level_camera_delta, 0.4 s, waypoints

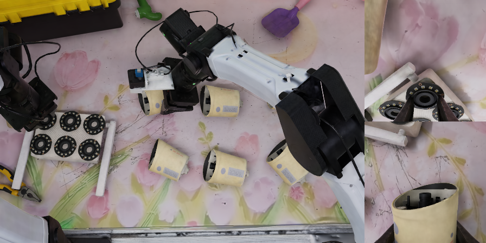R -100 832 347, -54 83 -11, -17 2 98, 62. L -358 811 298, 0 100 -1, 70 0 71, 32. Camera 861, -6 94 33, 100 7 0

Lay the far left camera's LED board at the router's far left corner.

R500500500500500500459 L499498500501500500468
